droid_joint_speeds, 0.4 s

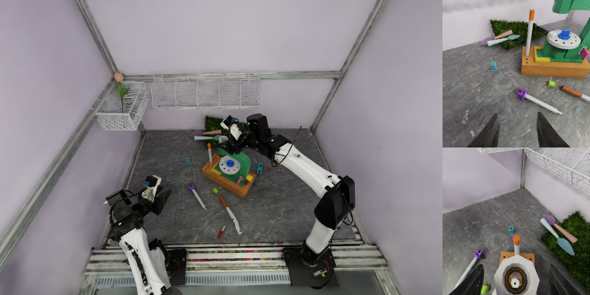R joints 35 102 97 -23 -24 -14, 405 39 299, 44 78 -45, 87 -49 0, 66. L joints 31 36 33 -44 56 41, 222 287 200, 78 -46 -42, -50 -87 1, 38. Camera -113 59 888, 63 -1 -78, -2 -100 0

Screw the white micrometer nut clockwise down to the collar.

[-0.12, 0.18, 0.23, -0.22, -0.41, -0.30, 0.27, 0.00, 0.00, 0.00, 0.00, 0.00, 0.00, 0.57]
